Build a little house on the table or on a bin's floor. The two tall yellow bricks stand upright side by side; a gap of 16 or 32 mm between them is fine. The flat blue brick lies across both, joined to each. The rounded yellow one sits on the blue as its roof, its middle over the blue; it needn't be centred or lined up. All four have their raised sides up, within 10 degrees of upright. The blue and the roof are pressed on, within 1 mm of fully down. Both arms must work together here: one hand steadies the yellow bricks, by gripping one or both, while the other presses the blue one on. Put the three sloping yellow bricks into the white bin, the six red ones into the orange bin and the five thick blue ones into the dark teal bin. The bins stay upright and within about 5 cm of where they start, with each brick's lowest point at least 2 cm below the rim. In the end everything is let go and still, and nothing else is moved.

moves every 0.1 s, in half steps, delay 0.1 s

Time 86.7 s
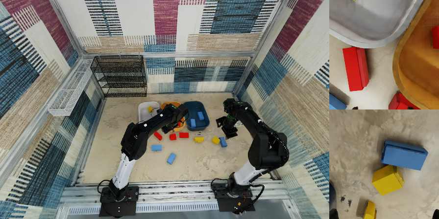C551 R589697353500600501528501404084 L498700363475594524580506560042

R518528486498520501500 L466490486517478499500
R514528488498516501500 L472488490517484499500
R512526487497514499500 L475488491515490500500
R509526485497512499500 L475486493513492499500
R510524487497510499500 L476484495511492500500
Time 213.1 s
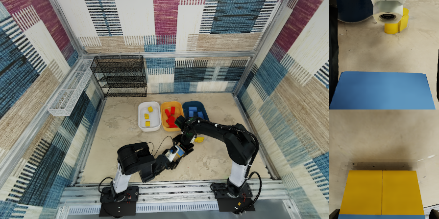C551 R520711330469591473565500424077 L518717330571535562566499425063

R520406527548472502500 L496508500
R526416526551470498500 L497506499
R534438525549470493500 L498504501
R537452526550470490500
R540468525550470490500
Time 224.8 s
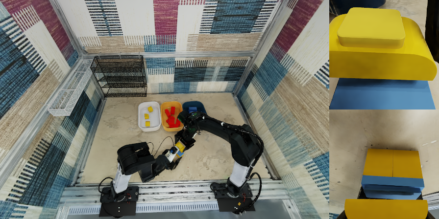C551 R520703333464589474566504425061 L518719330570537562566501425063

R506502489494500496490
R504502494
hold
hold
hold
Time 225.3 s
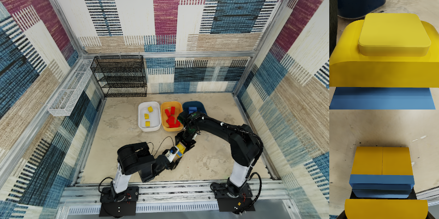C551 R520703331466589470566500425061 L518719330570537562566501425063

hold
R496502500500502500490
R493504499
R490506497
R488510496
R490512497
R491514499
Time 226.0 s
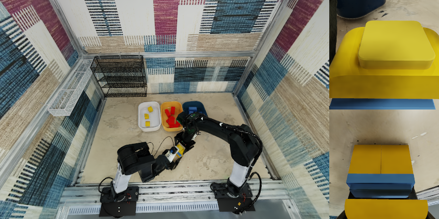C551 R519703330466589470565499424061 L518719330570537562566501425063

R496516502
R497514503
R497514503
R497512503
R499512503
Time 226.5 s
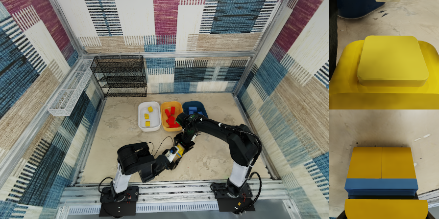C551 R519705330466589470565499424061 L518719330570537562566501425063

R498510501
R498508501
R499506503
R499506503
R499506503
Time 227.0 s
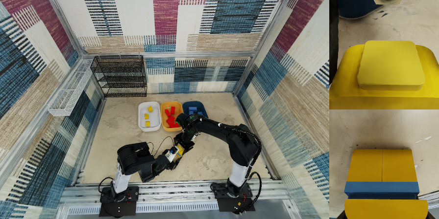C551 R519706330466589470565500424061 L518719330570537562566501425063

R498506501
hold
hold
hold
hold
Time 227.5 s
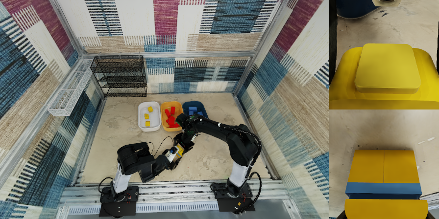C551 R518706330465589471565500424061 L518719330570537562566501425063

R504504500
R507506501
R505508502501500502490
R507510506
R505508507501500502490
R503508507503500503490
R500508511
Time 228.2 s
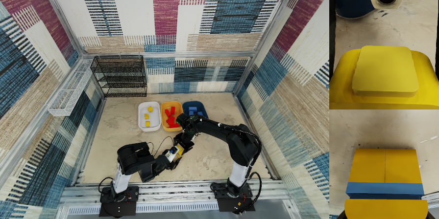C551 R518706330463588470565501424061 L518719330570537562566501425063

R498508512506500504490
R499508513508500503490
R497508514508500503490
R496508517508498503490
R494508518508498503490
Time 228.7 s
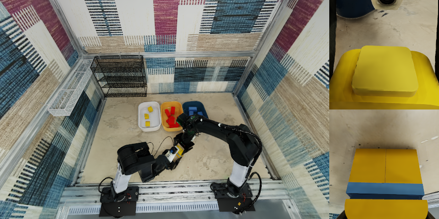C551 R518706330462588470564502423061 L518719330570537562566501425063

R494508518508500503490
R492508516509500505490
R493508516509498505490
R493508516508500503490
R493508514508498503490
R492508512507498506490
R491508510507498506490
R490508508507498506490
R490508506505498507490
R490506502504498505490
R491502499502498506490
R490502497502498506490
R491502495502498506490
R491502495500498506490
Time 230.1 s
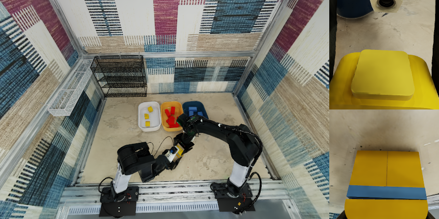C551 R518707330461587471564503423061 L518719330569537562566501425063

R493502492
R493502492
R500508494500498496490
R504512494501498487490
R504512494502496488490
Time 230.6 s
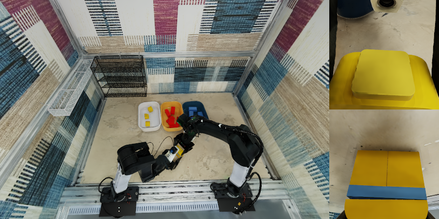C551 R518707330461588472564504423061 L518719330569537562566501425063

R507516495502496484490
R508522494499498483490
R510524494499498483490
R512526493497498482490
R512526493498498486490
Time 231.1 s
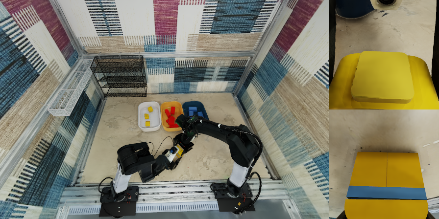C551 R518707330464589473564503423061 L518719330569537562566501425063

R512524493497496486490
R512524493497496488490
R512524493497496488490
R512524493495498487490
R512524493494498485490
R512524493493498483490
R512524493494496481490
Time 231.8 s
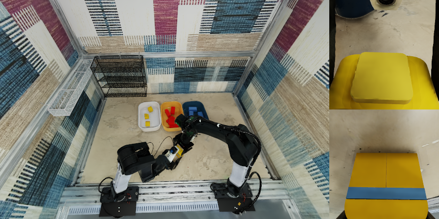C551 R518708330466590472564501423061 L518719330569537562566501425063

R512522493495496483490
R512524493498496484490
R512524493498496486490
R512524493499498487490
R512524493500498489490
R512524493503498490490
R512524493503498490490
R512524493503498490490
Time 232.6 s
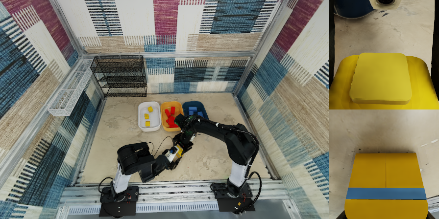C551 R518708330467590471564499424061 L518719330569537562566500425063

R512520493501498491490
R510516494501498491490
R510516494499498492490
R510516494499498492490
R510516494501498491490
R510516494501498491490
R510516494501498491490
R510516494501498491490
R510516494499498492490
R510516494501498491490
R510516494501498491490
R510516494501498491490
R510516494499498492490
R510516494499498492490
R510516494501498491490
R508512494500498494490
R506508498500498496490
R504506498499500498490
R502502499
R500500500
R501500502500500500490
R501498502
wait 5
R501498502500500500519 L500500500500500500517
R501498502500500500519 L500500500500500500517
R501498502500500500518 L499502498500500500510
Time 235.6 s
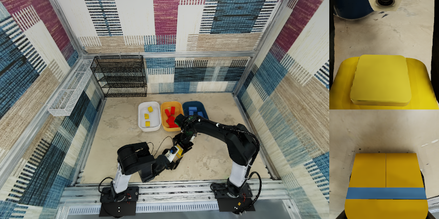C551 R518708330467590471564499423070 L518718330570536562566501425074

L499506498
R501496502 L497506499
L497508499
L497508497
R507480508 L484502487
R514462514 L473494476
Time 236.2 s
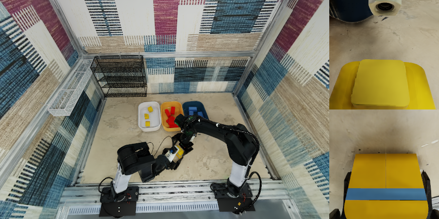C551 R518708330467590471564499423079 L518718330570535562566501425079

R531436528 L455472460
R545416540 L448450452
R554414543 L448446458
R554422532 L451460466496496506500
R539446510499494498500 L462498481492494512500
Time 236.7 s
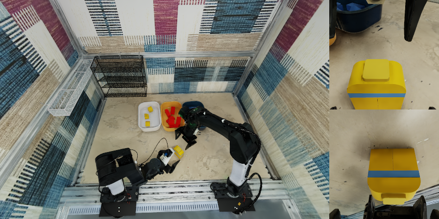C551 R523697338466590473563500422079 L511706323573530561564500423079

R524468496498494496500 L469528489490494517500
R515484489498494496500 L475550493489496520500
R508486494 L481546495489496515500
R506488500 L485532495491496510500
R503488503 L488526496494496507500
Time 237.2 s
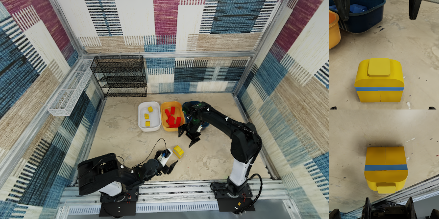C551 R527693338467590470564498423079 L509704321572533561565501424079

R503490503 L488522498496496506500
R502490504 L493514499
R501494502
R501494502 L503496501
R500496500 L503496501
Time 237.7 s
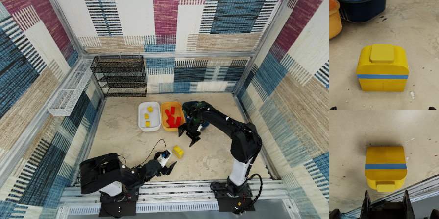C551 R527692339468590471565498424079 L507708321570537562566501425079

L503496501
L503496501
L503496501
L502496499
L502496499
L502496499
L501496502
L501496502
L501496502
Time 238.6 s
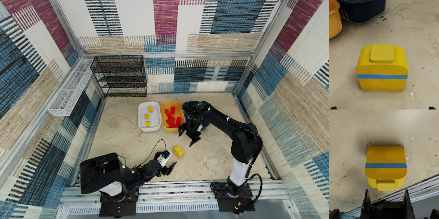C551 R527692339468590471565499424079 L507708320570537562566501425079

L501496502
L501496502
hold
hold
hold
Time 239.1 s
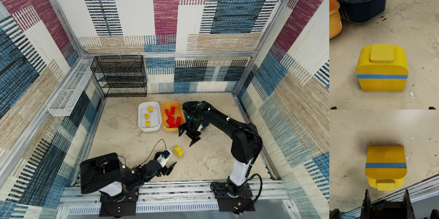C551 R527692339468590471565499424079 L507708320570537562566501425079

L502496499
L502496499
hold
hold
hold
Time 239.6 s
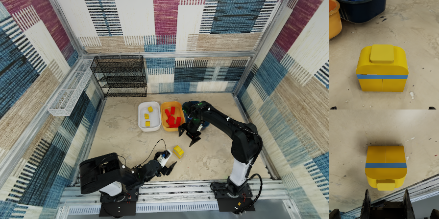C551 R527692339468590471565499424080 L507708320570537562566501425079

done
